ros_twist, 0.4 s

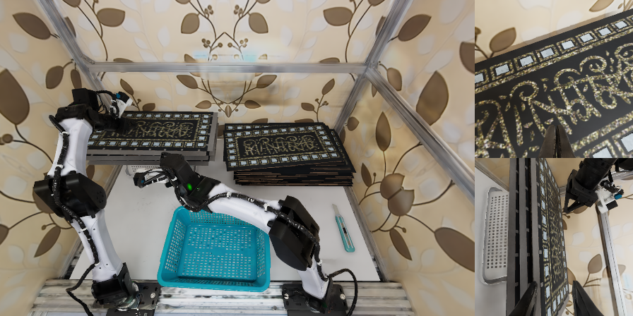R 362 193 282, 76 60 -23, 35 -8 93, 34. L 556 375 269, 66 -32 -68, -44 -90 -1, 0. Camera -56 -58 798, 64 1 -77, 1 -100 -1

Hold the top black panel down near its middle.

right_twist: {linear: {x: 0.000, y: 0.012, z: -0.005}, angular: {x: -0.05, y: 0.00, z: 0.03}}
right_gripper: {position: 0.033}
left_twist: {linear: {x: 0.001, y: -0.001, z: -0.001}, angular: {x: -0.01, y: 0.00, z: 0.00}}
left_gripper: {position: 0.000}
